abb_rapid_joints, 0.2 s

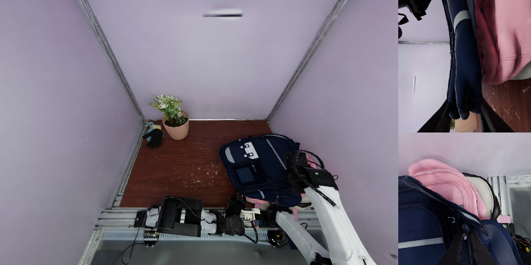R joints -7 49 51 -76 35 78, 135 -418 182, 14 -60 -79, -99 -3 -15, 10. L joints -95 121 52 61 -63 83, 113 -150 121, 85 -52 -7, -6 4 -100, 37. Camera -51 61 790, 64 1 -77, 0 -100 -1
T_ROB_R: MoveAbsJ [-6.7,49.0,51.1,-76.5,35.3,78.5], vmax, fine, tool0;
T_ROB_R: g_MoveTo 9.6;
T_ROB_L: MoveAbsJ [-95.0,120.6,51.5,60.7,-63.2,83.1], vmax, fine, tool0;
T_ROB_L: g_MoveTo 36.6;

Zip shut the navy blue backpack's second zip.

T_ROB_R: MoveAbsJ [-6.9,48.9,51.5,-76.7,35.8,78.2], vmax, fine, tool0;
T_ROB_R: g_MoveTo 5.3;
T_ROB_L: MoveAbsJ [-94.8,120.4,52.1,57.8,-63.1,82.8], vmax, fine, tool0;
T_ROB_L: g_MoveTo 0.0;
